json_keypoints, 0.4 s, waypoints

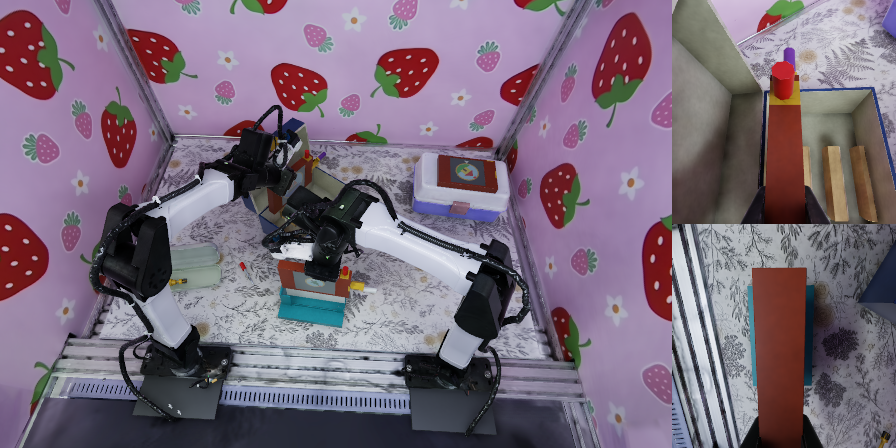R 158 6 200, 3 24 -97, 99 -12 0, 20. L 441 97 186, 63 -39 -67, -57 -82 -7, 20. Camera -194 -42 911, 56 1 -83, 4 -100 1
{"right": {"points": [154.5, -22.8, 316.3, 138.3, 7.9, 199.7, 178.0, 3.2, 199.8]}, "left": {"points": [365.5, 143.6, 267.1, 429.7, 81.0, 184.9, 452.6, 113.7, 187.7]}}

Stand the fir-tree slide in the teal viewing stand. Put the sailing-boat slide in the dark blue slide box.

{"right": {"points": [154.2, -22.8, 316.3, 148.0, 6.8, 199.7, 167.9, 4.5, 199.8]}, "left": {"points": [365.9, 143.1, 235.4, 431.7, 89.8, 149.8, 443.3, 106.1, 150.9]}}
